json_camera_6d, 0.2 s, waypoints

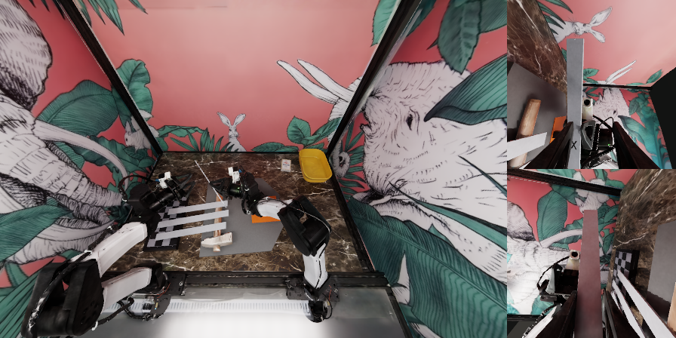R -180 74 722, -96 -18 23, 10 55 83, 30. L -270 48 691, 66 -54 53, 3 -69 -73, 49. Camera 796, 1 -64 -77
{"right": {"position": [-0.180, 0.074, 0.722], "rotation": [0.275, -0.818, 0.504, 0.095, 0.545, 0.833], "gripper": 0.030}, "left": {"position": [-0.270, 0.048, 0.691], "rotation": [-0.754, -0.493, 0.434, 0.029, -0.686, -0.727], "gripper": 0.049}}

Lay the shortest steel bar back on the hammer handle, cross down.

{"right": {"position": [-0.185, 0.069, 0.726], "rotation": [0.123, -0.937, 0.326, 0.183, 0.344, 0.921], "gripper": 0.000}, "left": {"position": [-0.306, 0.071, 0.695], "rotation": [-0.778, -0.403, 0.483, 0.081, -0.826, -0.558], "gripper": 0.050}}
